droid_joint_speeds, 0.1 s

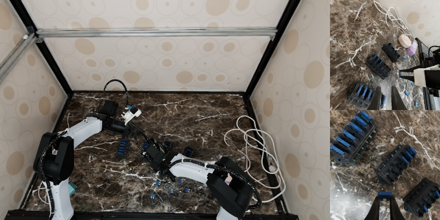R joints 51 97 55 -27 26 14, 282 -72 66, 55 -1 -84, 44 -85 30, 16. L joints -17 118 84 -30 61 22, 385 30 139, -6 -90 -43, -80 -22 56, 15. Camera -100 -74 929, 62 -1 -79, -2 -100 -1

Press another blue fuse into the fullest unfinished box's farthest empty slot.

[0.02, -0.01, 0.01, 0.23, 0.15, 0.23, 0.90, -0.33, 0.01, 0.01, 0.01, 0.00, -0.01, 0.83]
